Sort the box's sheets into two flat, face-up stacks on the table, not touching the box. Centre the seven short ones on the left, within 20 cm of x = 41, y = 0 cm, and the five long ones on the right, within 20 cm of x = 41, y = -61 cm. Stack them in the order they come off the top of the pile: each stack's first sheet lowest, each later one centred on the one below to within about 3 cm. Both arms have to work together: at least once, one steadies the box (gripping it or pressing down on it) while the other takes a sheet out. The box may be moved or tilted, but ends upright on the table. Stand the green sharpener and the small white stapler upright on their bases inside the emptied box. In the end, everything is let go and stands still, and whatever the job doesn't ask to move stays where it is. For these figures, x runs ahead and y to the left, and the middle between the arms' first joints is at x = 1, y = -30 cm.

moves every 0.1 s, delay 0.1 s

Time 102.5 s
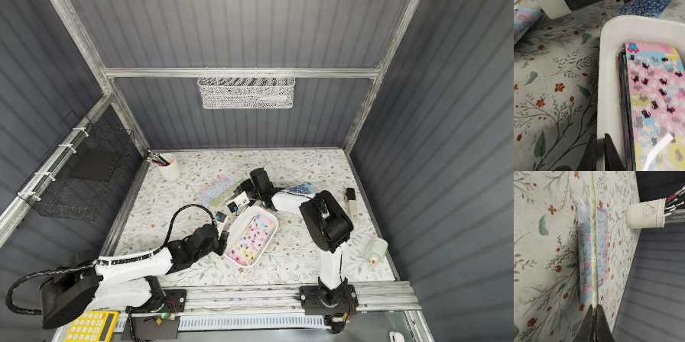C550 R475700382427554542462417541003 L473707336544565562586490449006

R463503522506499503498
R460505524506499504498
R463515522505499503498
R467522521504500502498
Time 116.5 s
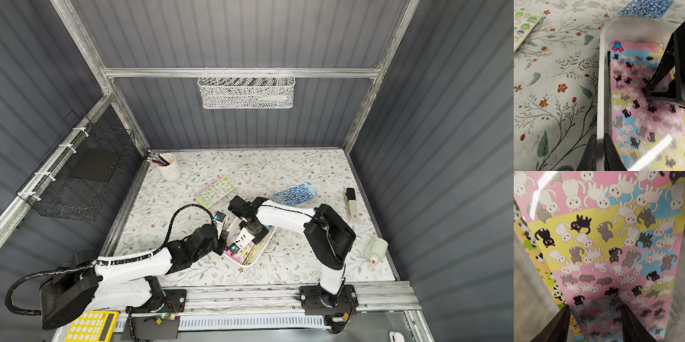C550 R498713335495600508428491568049 L472707336543565563586491450006

R497499501
R498499501
R498499501
R498499501
R498499501
R498499501
R498499501
R498496501500500504500
R498494501500500506500
R497491500496499510493
R497489499494498513493
R496486499491497516493 L501499499
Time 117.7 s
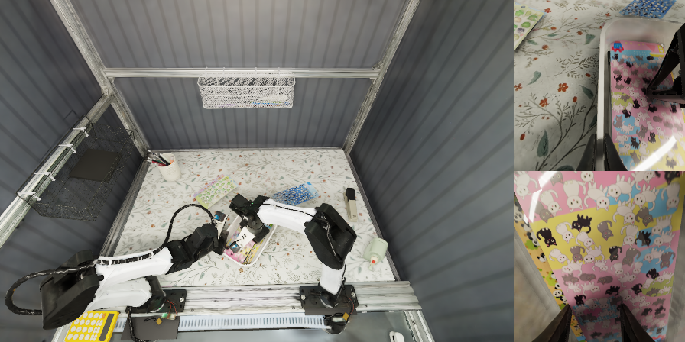C550 R499712336489599502429490569043 L472707337543565563587490451006

R495486499490495518500 L502499498
R495487498489493518494 L502499497
R494487497489492518495 L503499497
R493486497496490518495 L503500497
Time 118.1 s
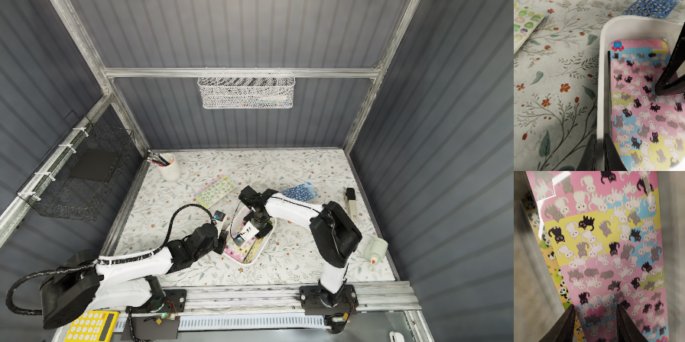C550 R499711336476597490428489569037 L471707337542565563587490452006

R492487498502489518500 L503500497
R492487498507489518500 L503500497
R491487498509489518500 L503500497
R491489499510490517500 L503500497
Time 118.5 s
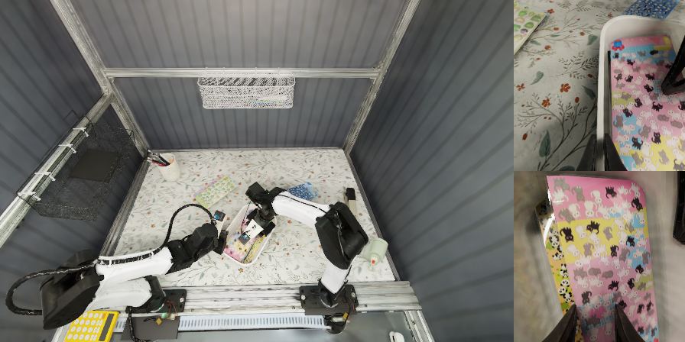C550 R498708336463592489425477563035 L471707337542565564587490452006

R492491500512491516500 L503500497
R492492501513492515494 L503500497
R492492502514492514494 L502500497
R490492507516495516494 L502500497
